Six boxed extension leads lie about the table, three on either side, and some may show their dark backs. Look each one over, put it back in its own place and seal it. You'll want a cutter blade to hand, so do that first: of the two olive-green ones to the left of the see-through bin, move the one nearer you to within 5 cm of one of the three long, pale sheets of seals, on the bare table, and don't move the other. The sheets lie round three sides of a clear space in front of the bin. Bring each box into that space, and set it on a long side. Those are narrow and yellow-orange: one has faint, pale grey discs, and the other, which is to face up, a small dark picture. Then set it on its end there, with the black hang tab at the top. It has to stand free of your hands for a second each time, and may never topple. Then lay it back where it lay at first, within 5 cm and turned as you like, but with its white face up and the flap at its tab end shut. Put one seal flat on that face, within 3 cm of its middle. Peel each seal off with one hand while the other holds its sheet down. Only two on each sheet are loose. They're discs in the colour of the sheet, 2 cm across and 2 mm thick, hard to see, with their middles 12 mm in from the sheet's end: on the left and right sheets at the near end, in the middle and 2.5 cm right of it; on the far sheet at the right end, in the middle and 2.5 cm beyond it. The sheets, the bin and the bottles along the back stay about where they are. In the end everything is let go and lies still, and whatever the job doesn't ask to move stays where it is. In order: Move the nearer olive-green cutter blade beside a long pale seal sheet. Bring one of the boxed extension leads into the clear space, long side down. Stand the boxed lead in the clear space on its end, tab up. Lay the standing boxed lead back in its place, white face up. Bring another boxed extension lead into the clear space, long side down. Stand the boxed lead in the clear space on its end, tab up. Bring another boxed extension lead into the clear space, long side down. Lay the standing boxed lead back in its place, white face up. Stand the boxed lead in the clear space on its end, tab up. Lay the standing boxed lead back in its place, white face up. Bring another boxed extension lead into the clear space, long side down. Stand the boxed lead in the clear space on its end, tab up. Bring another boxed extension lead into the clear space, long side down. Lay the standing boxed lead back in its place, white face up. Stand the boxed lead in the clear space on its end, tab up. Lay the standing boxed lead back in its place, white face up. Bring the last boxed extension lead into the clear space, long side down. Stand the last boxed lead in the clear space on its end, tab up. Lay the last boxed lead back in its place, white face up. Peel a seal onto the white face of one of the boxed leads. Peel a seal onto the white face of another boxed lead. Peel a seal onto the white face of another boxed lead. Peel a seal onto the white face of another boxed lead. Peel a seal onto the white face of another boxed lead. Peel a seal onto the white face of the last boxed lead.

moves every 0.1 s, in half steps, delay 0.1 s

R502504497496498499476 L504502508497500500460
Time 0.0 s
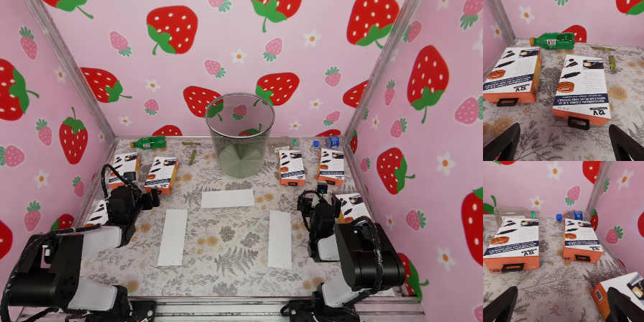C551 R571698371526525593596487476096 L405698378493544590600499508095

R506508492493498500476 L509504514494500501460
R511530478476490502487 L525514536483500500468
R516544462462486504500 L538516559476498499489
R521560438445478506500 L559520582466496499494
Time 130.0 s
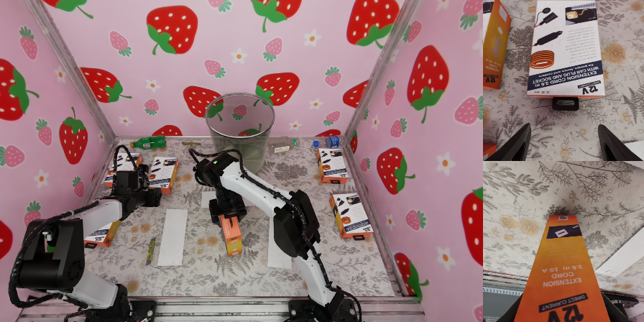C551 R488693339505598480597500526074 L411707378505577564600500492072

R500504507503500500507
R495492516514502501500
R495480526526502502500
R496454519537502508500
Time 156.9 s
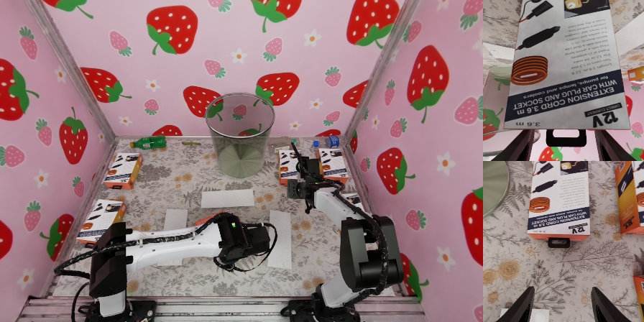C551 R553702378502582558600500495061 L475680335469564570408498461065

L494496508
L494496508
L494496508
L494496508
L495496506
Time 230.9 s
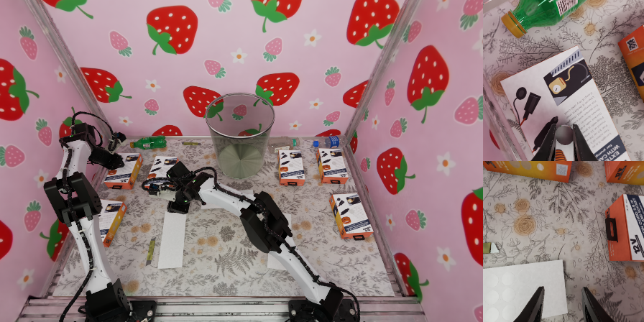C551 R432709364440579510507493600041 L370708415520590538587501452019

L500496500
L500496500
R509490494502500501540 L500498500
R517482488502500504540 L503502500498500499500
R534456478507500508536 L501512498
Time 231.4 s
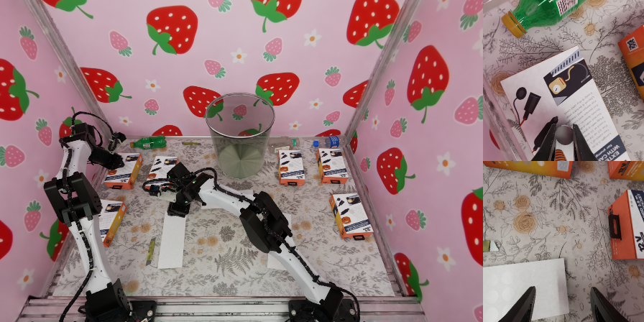C551 R433712363442581508507495600069 L370708415520590538587501452019

R538404476514500518515 L502522497494500498500
R526368485519500524508 L502526497494500498524
R514364498522500527500 L504528495492500497524
R500396507518500523500 L501524496494500498515
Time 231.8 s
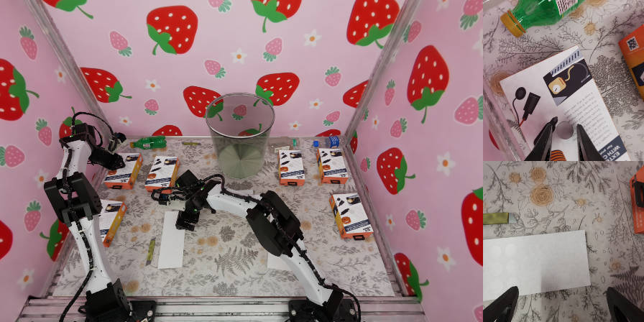C551 R442711356443582507507496600094 L370708415520591537587501452034

R498438509512500514500 L500520497
R496460509507500510500 L498498506502500501500
R496460509507500510500 L496478512508500503500
R496462509506500509500 L494450511517500508540
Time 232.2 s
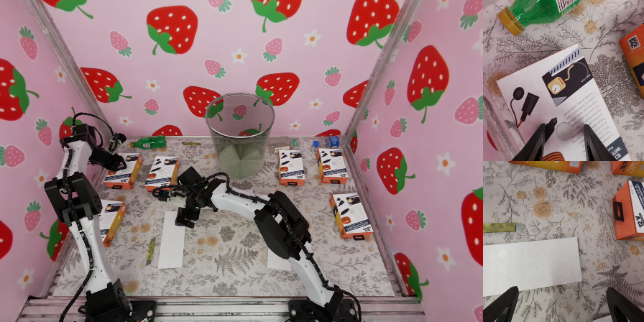C551 R442705356440579510508493599094 L370709414520591537587500452042

R496460509507500508500 L493422510526500509540
R494458508507498508500 L505408474523500510535
R494460505507498508500 L512390447523500510515
R494466505507498508500 L515400444520500507508
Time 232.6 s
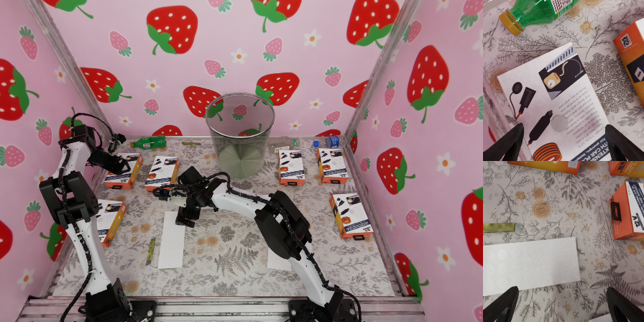C551 R442704357439578511508492599094 L371706411519590539587502452091

R495476504504498505500 L511418456515500506500
R496490502 L500450483514500505500
L496478495508500503500
R497504498 L494488501
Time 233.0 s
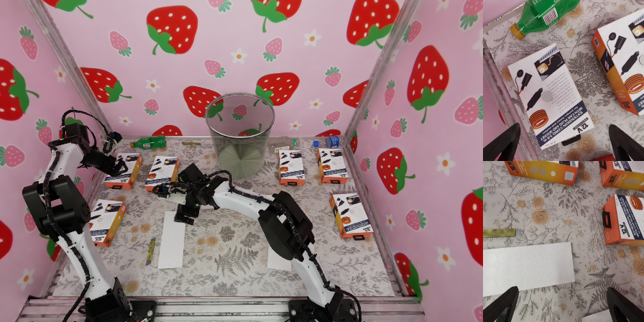C551 R442700358437576513508489599094 L374695403518588544587507452095

R498506499 L493482502506500502500
R500508497 L493482502
R500508497 L493482502
R501510498 L493484502
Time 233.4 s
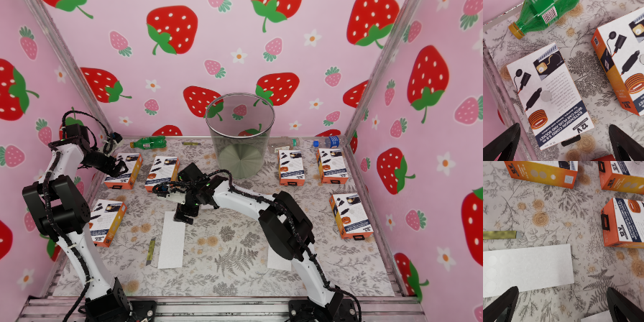C551 R441699358436576513507489599094 L374696403518588544587507452095

R502512497 L494484501
R502512497 L496484499
R502512497 L500488500
R502512497 L502494501
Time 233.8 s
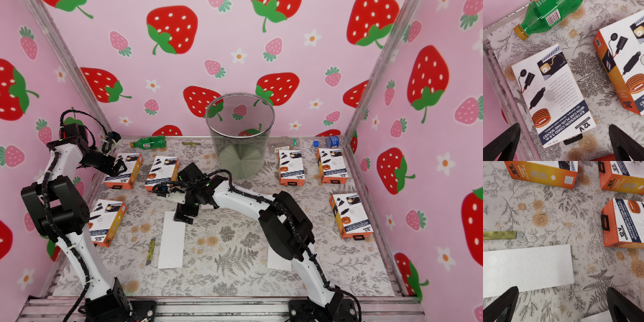C551 R441699358436576513507489599094 L373694403517587546588508452095

R501510498
R501510498 L503506500
R501510498 L503506500
R500508500 L503506500
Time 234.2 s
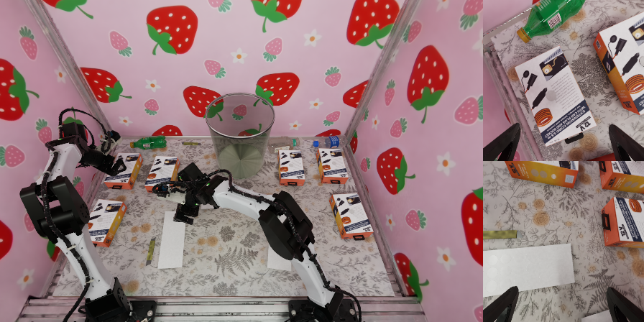C551 R442699358436576513507490599094 L373693404516587547587509452095

R500508500 L503506500
R500508500 L503504500
R500506500 L503504500
L502504501
hold
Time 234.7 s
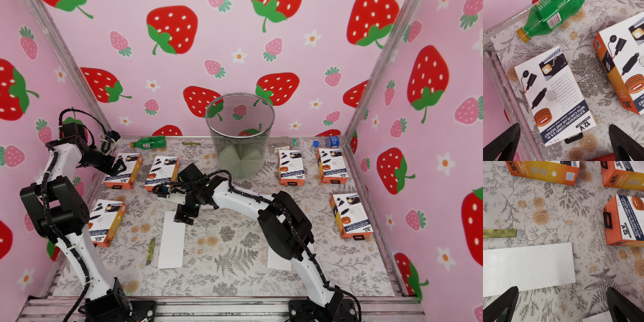C551 R442701358437576512507490599094 L373693404516587547587509452095

hold
hold
hold
hold
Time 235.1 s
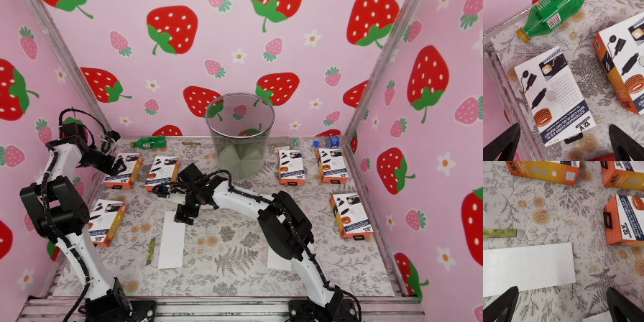C551 R442701358437576512507490599094 L373693404517587547587509452095

hold
hold
hold
hold
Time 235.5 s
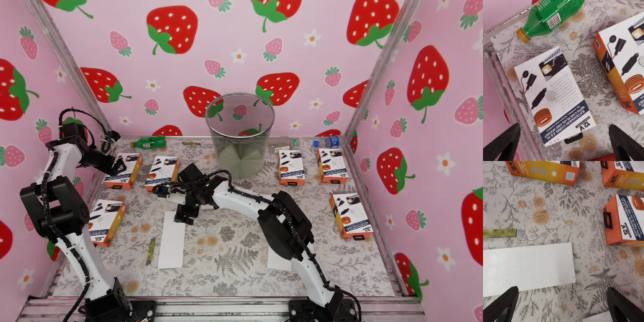C551 R442701358437576512507490599094 L373693404517587547587509452095

hold
hold
hold
hold
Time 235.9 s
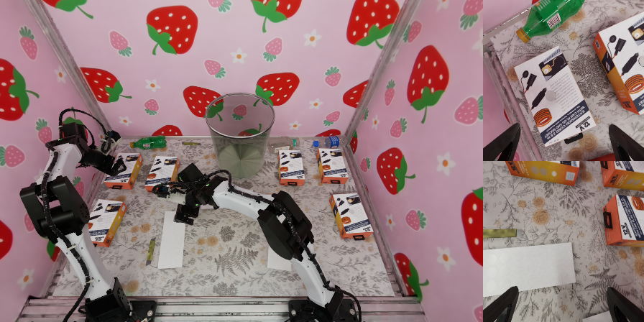C551 R442701358437576512507490599094 L373693404517587547587509452095

done
